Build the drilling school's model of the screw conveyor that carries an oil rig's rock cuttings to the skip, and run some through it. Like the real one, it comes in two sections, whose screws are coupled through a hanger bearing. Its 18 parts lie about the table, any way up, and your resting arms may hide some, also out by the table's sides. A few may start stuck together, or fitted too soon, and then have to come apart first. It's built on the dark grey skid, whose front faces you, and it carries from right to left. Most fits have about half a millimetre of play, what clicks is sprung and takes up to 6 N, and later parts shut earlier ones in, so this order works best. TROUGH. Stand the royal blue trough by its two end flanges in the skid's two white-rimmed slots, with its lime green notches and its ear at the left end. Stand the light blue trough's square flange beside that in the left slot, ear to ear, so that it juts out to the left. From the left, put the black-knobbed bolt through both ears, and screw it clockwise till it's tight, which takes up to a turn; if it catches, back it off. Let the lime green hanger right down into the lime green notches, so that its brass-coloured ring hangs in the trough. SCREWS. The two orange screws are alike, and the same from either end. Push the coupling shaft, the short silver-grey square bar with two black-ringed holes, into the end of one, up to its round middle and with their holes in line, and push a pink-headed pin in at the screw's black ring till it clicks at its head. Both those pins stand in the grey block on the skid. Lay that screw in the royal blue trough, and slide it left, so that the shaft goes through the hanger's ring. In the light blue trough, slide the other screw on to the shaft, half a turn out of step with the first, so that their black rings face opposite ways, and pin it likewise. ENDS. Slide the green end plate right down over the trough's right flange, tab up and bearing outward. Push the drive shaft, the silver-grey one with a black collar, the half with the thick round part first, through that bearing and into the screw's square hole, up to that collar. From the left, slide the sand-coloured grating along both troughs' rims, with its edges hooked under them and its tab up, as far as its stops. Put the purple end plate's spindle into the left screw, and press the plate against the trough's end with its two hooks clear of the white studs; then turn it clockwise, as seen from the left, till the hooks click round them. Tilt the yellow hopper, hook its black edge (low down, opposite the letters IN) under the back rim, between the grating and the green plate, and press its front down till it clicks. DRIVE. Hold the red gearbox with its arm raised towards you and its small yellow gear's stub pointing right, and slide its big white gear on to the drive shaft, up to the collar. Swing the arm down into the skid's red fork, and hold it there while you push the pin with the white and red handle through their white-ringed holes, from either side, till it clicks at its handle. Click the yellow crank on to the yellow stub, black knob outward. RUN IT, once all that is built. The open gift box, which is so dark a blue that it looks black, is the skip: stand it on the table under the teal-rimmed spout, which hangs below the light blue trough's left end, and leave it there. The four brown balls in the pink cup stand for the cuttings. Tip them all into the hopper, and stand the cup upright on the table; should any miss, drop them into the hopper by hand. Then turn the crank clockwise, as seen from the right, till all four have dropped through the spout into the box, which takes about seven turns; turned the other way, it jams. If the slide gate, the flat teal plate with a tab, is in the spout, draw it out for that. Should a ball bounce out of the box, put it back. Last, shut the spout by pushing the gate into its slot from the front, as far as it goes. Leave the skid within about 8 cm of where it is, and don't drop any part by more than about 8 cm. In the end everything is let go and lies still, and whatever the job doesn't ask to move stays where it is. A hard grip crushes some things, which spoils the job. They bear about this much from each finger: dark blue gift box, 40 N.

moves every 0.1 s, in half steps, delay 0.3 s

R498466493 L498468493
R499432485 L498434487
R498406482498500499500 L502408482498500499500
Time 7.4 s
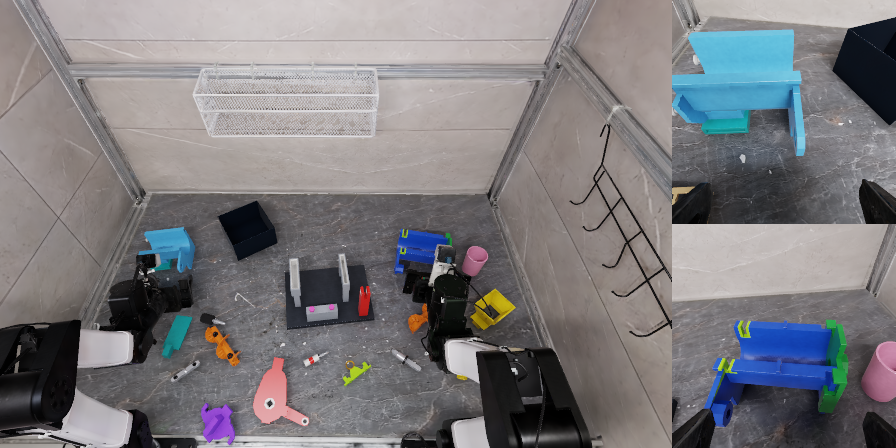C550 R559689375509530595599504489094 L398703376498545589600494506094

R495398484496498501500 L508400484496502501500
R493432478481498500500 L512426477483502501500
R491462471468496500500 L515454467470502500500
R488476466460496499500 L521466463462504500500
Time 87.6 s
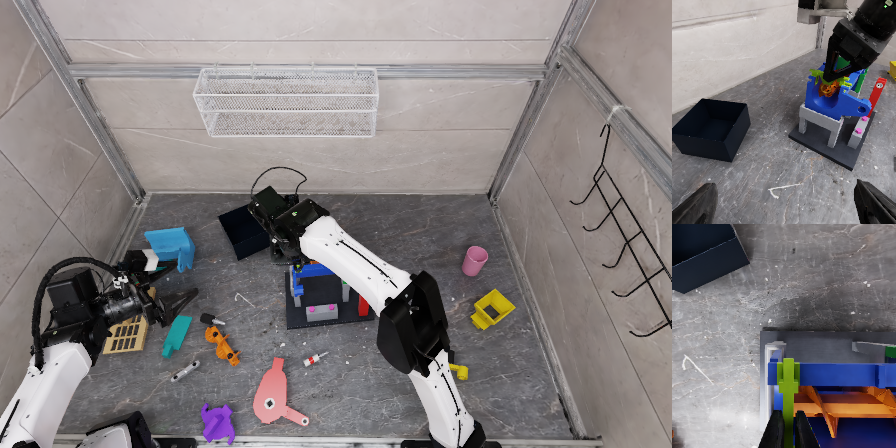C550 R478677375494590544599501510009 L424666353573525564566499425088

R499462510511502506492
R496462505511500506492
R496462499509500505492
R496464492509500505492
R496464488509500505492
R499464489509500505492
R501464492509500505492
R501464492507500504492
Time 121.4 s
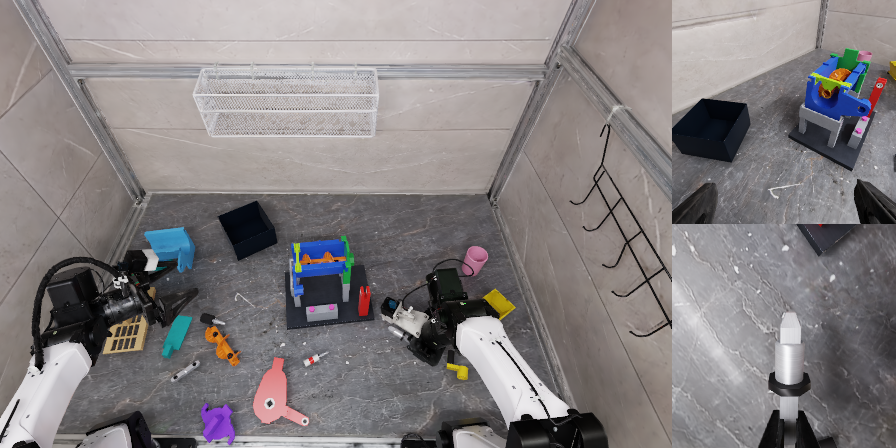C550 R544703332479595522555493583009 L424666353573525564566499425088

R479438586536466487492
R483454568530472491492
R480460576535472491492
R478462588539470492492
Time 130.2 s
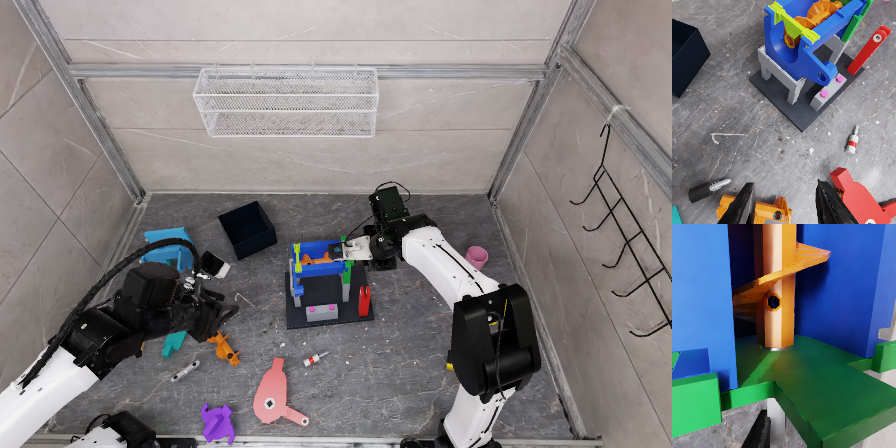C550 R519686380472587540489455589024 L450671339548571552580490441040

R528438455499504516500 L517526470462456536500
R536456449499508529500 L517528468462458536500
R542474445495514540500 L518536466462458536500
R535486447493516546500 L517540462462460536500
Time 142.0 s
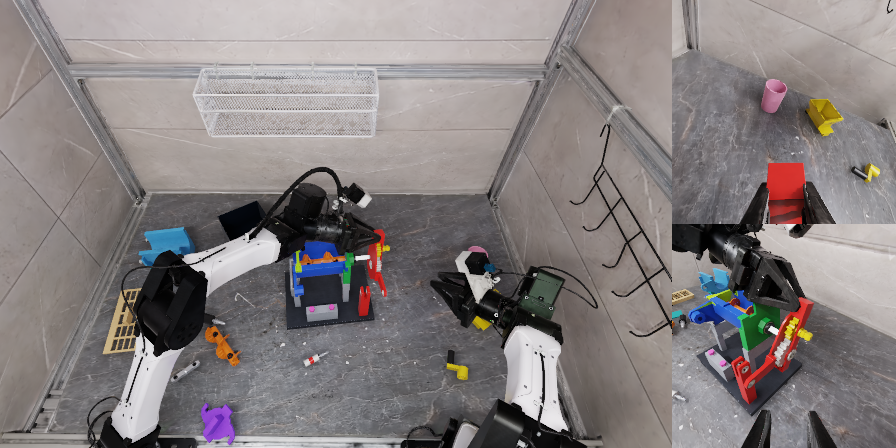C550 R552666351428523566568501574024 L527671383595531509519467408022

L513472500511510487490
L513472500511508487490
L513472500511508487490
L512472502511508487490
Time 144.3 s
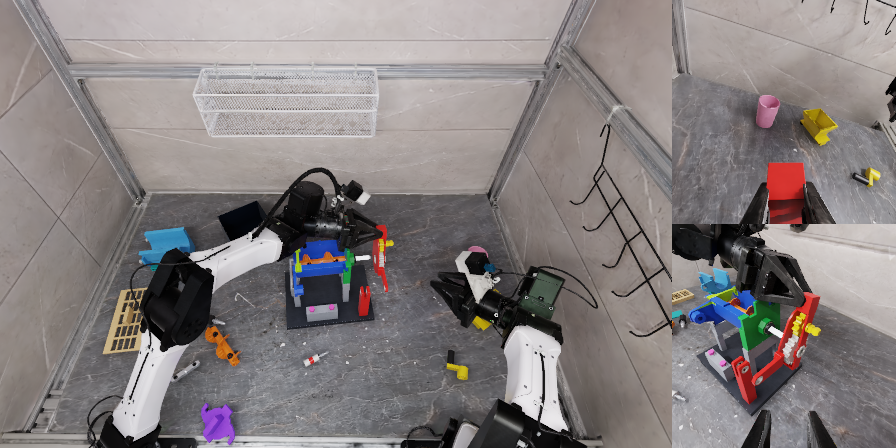C550 R552666351428523566568501574024 L528669384598521504510472404022

L473486493
L473484493
L472484495
L474484495
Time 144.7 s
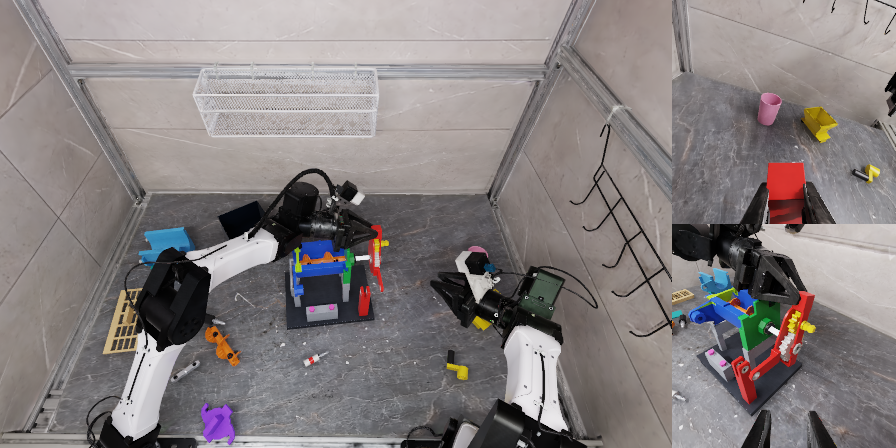C550 R552666351428523566568501574024 L525669385598521504510472405022

L475486498
L475486498
L475486498
L475486498
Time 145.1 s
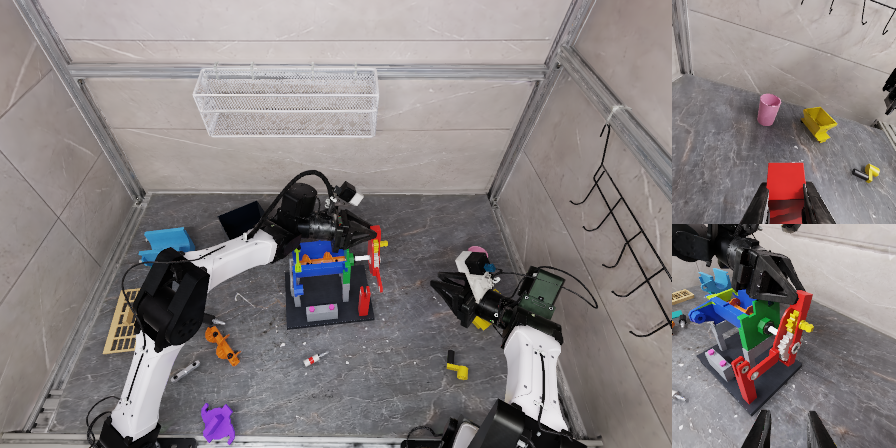C550 R552666351428523566568501574024 L525669384598520504509473404022

L477488499495498502490
L479490499493498502490
L480494502493498502490
L482494502493498502490
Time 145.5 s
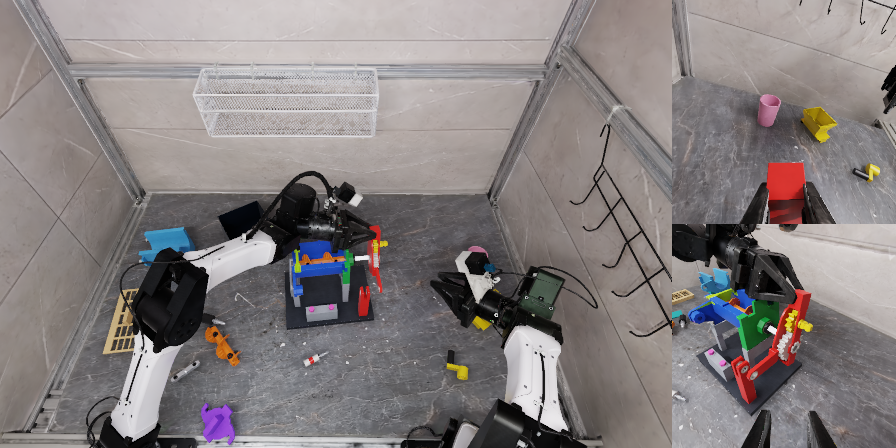C550 R552666351428523566568501574024 L524669384598520504509474404022

L482496502493498502490
L484498503492498504490
L486500504492498504490
L488500504493498502490
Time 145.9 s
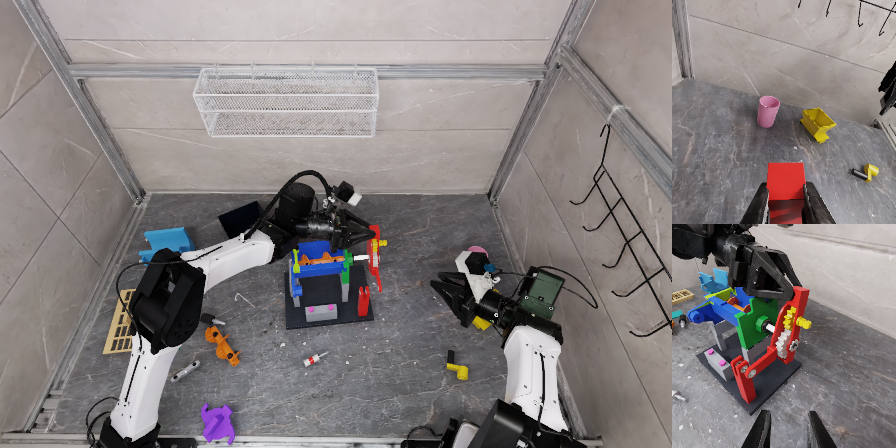C550 R552666351428523566568501574024 L524667383598519504509474404022

L489500502493498502490
L490500503493498502490
L490500503493498502490
L490500503493498502490
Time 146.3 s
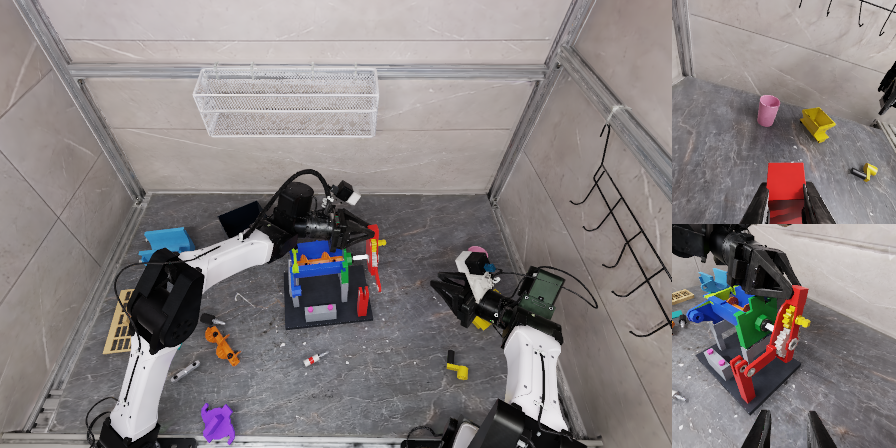C550 R552666351428523566568501574024 L523667383598520504510474404022

L490500503495498502490
L490500503493498502490
L490500503493498502490
L490500503493498502490
L490500503493498502490
L497500501493500502490
L506500500493500502490
L513498500493500502490
L518498502493500502490
L525496502496502501490
L529496501
L531500502
L527506503
L522508503
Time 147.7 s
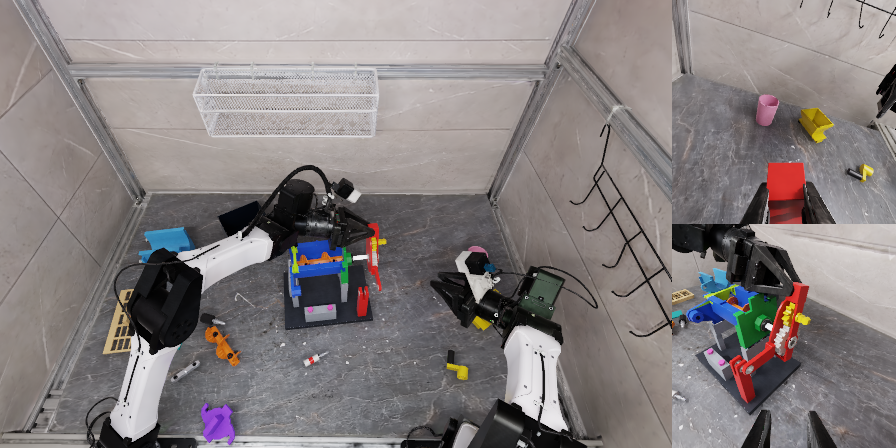C550 R552666351428523566568501574024 L523666384598521504510471405022

L520510503
L518510504
L520510503
L520510503
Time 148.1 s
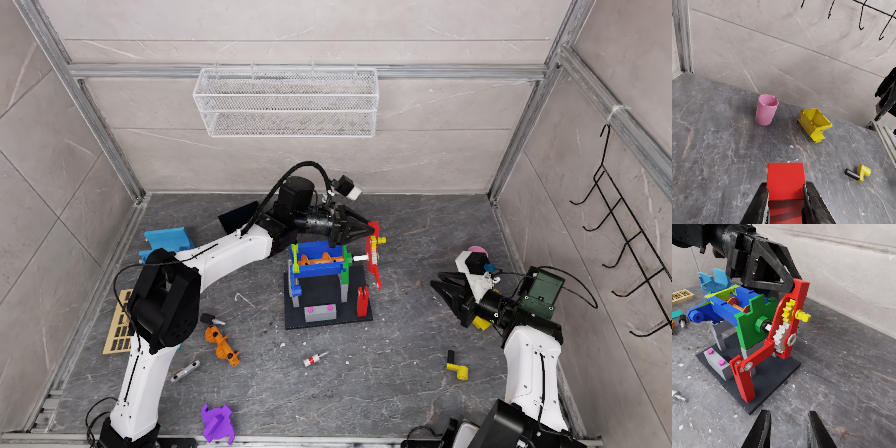C550 R552666351428523566568501574024 L523665384598522504510470405022

L520510503
L520510503
L520510503
L520510503
L518508502
L515502499505500498490
L511500498
L507504498
L508506496
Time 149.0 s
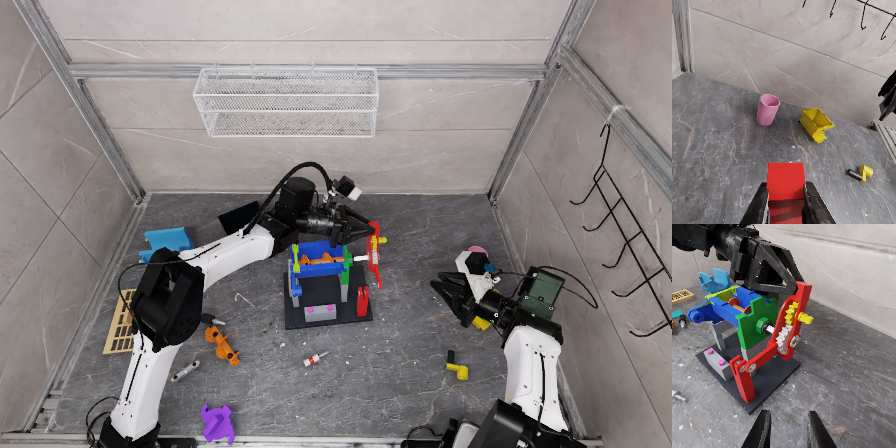C550 R552666351428523566568501574024 L524666385598522504510470405022

L505510498
L504510499
L501510503
L499506504
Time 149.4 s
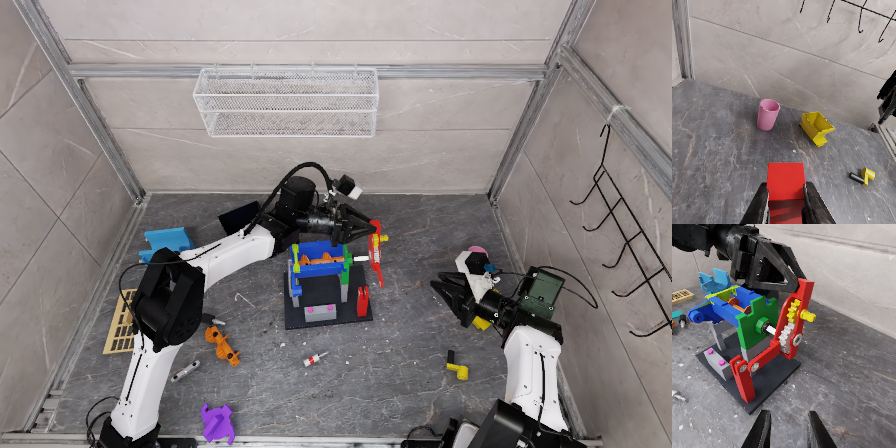C550 R552666351428523566568501574024 L524665385598520504509472404022

L497504503
hold
hold
hold
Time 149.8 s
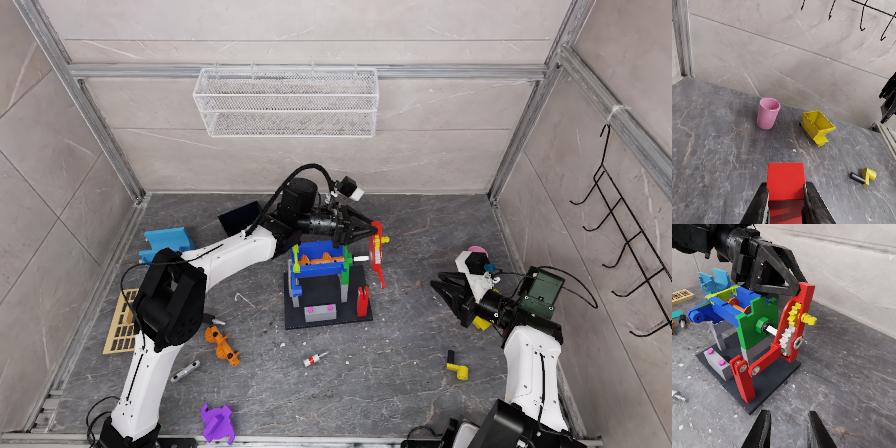C550 R552666351428523566568501574024 L525666385598520504510472405022

L497502497
L495504496500500500490
L492506493
L490510492
L492504493
L493492496
L495482496
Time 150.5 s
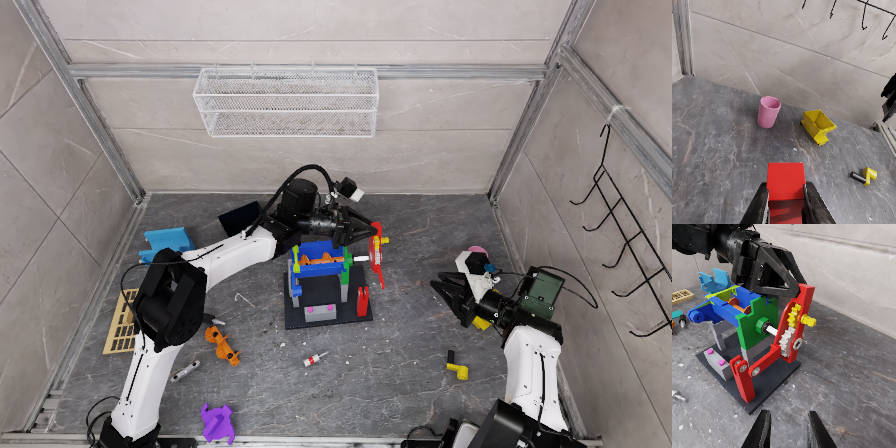C550 R552666351428523566568501574024 L525667385598521504510471405022

L495482496
L495484496
L495484496
L495484496
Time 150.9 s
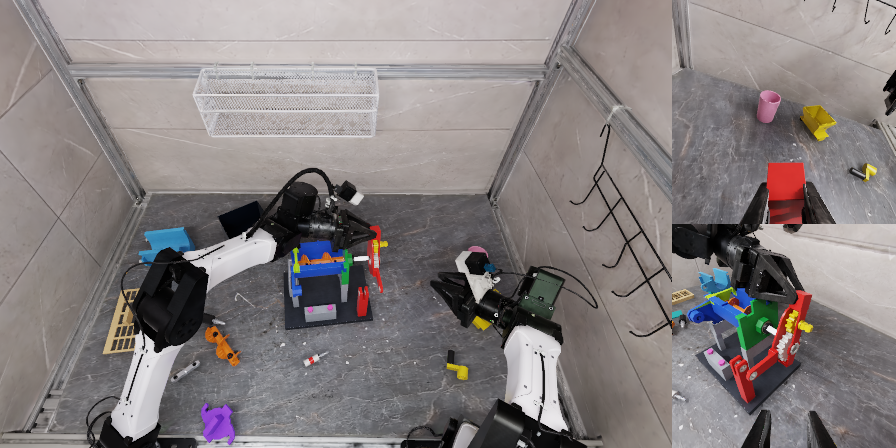C550 R552666351428523566568501574024 L525669384597522504511470405022

L498482495
L498484495
L497484497
L497484497
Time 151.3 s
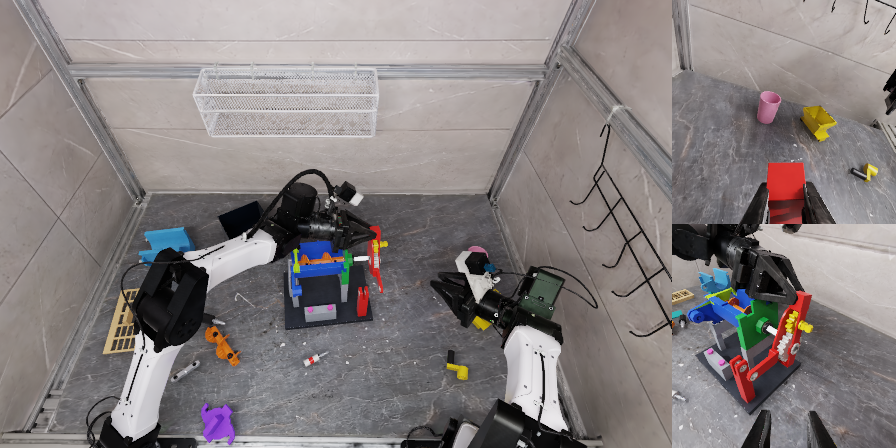C550 R552666351428523566568501574024 L524669384598521504510471405022

L499486497
L501492498
hold
hold
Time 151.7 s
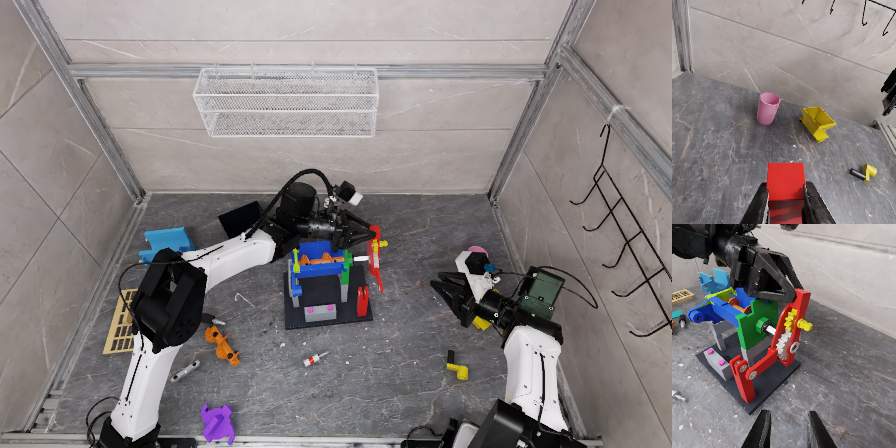C550 R552666351428523566568501574024 L524668384598521504510471405022

hold
L498502499
L494500500
L492502499
L490500499
L486500497
L484498499
L483498501
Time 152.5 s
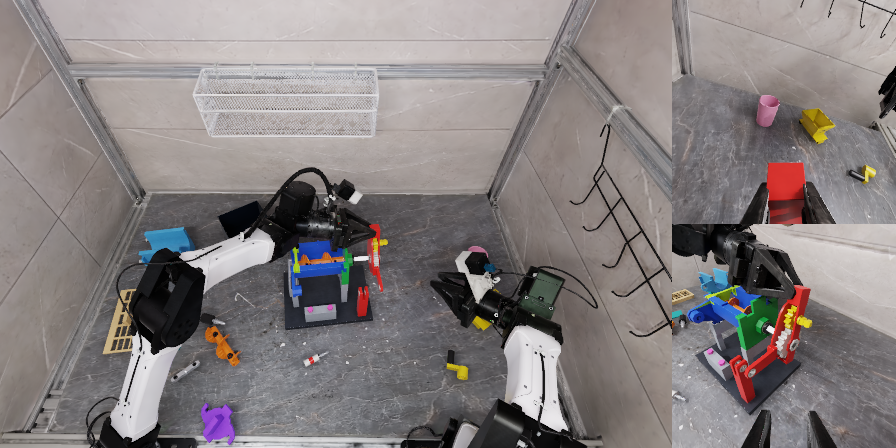C550 R552666351428523566568501574024 L524667383598520504510472405022

L480500502
L480500504
L482500504
L482500504
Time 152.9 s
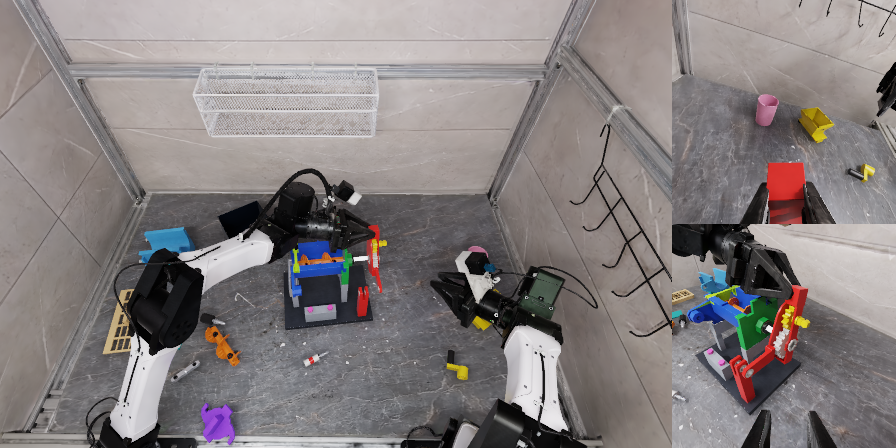C550 R552666351428523566568501574024 L524667383598520504510473404022

L482500504
L482500504
L482500504
L482502504
L484502505
L484502505493500502490
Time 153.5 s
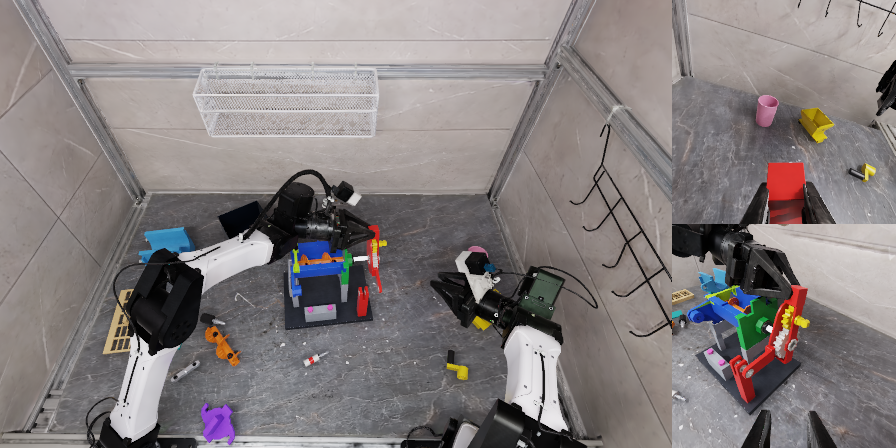C550 R552666351428523566568501574024 L523667383598520504510474404022

L484504505493500502490
L484502505493500502490
L485504506493500502490
L485504506493500502490
L485504506495500502490
L485504506495500502490
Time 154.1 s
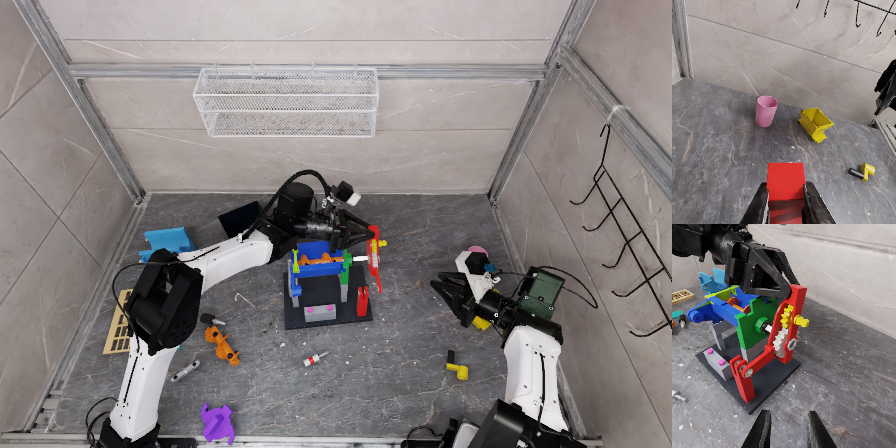C550 R552666351428523566568501574024 L523667382598520504509474404022

L485504506493500502490
L485504506493500502490
L492504506493500502490
L499504504493500502490
L498504506495500502490
L495502509
L492502510
L489502509495500502490
L485504507495500502490
L480504508493498502490
L477504507493498502490
L477506507493498502490
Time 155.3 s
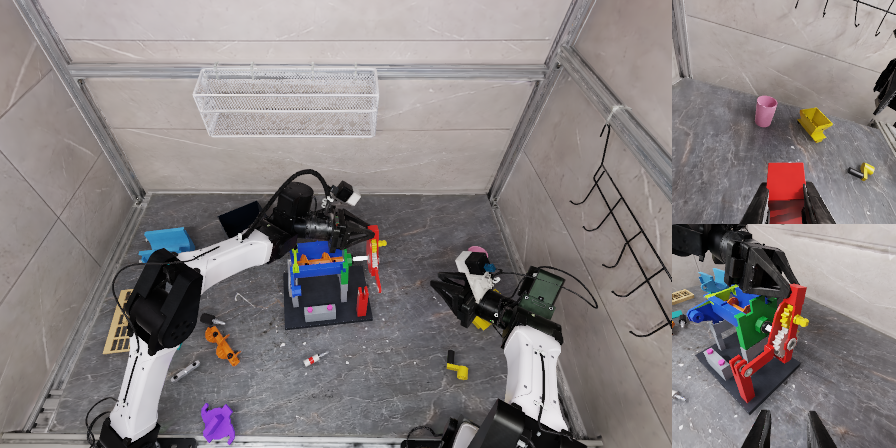C550 R552666351428523566568501574024 L523666382598520504509474404022

L478506507493498502490
L482508509493498502490
L485510507493498502490
L485510507493498502490
L485510507492498504490
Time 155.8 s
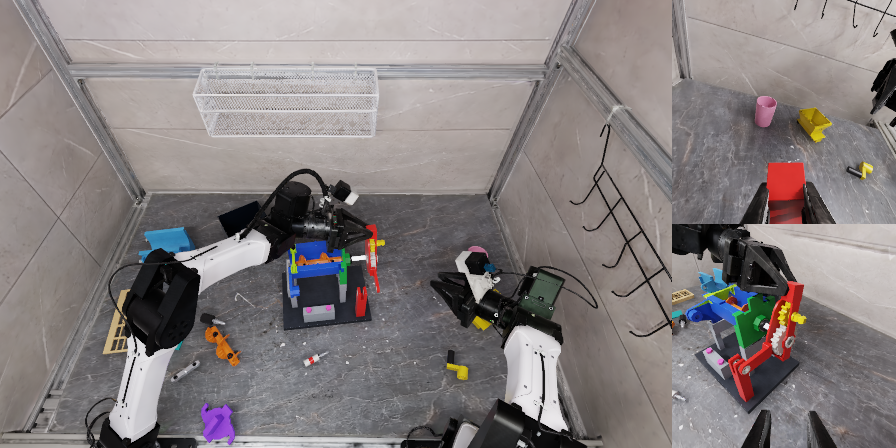C550 R552666351428523566568501574024 L522666382598519503508474404022

L487510508492498504490
L487510508492498504490
L486510510492498504490
L487510508492498504490
